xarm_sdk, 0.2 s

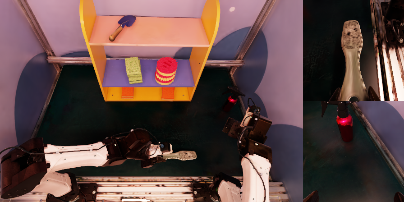R 241 -415 164, 68 -30 -67, -41 -91 -1, 97. L 124 -71 120, 6 -79 -60, -100 -4 -5, 34. Camera -104 -4 857, 57 -2 -82, 0 -100 3
right.set_servo_cartesian([241.3, -414.7, 164.1, -179.4, -47.8, -24.9])
right.set_gripper_position(844)
left.set_servo_cartesian([124.5, -71.0, 120.5, -175.0, -52.6, -91.8])
left.set_gripper_position(299)

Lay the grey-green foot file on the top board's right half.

right.set_servo_cartesian([241.3, -414.7, 164.2, -179.4, -47.8, -24.9])
right.set_gripper_position(848)
left.set_servo_cartesian([150.6, -86.7, 176.3, -169.4, -58.1, -90.5])
left.set_gripper_position(75)
